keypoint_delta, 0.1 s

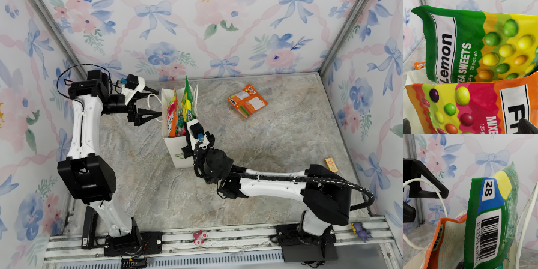R -61 666 405, -43 -9 90, 90 -2 43, 12. L -163 645 474, 95 26 18, 19 -1 -98, 83. Camera 970, -2 87 49, 100 2 0

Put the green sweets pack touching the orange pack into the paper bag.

R504520499505479498496482495 L500500500499500504501500495
